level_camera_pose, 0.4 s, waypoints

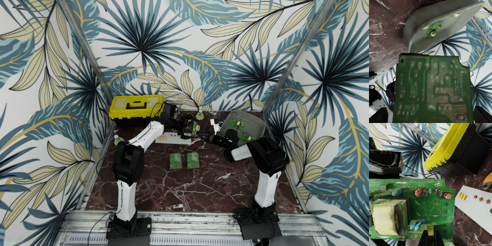R 89 722 510, -92 -1 40, 21 83 52, 7. L 67 679 511, 91 40 7, 16 -52 84, 90. Camera 887, 1 78 63, 100 -1 0
R522681378408499540521583552007 L517670378591540507516448584090

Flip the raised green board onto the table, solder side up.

R522680378408498540521583552000 L517669378591540508516447583091
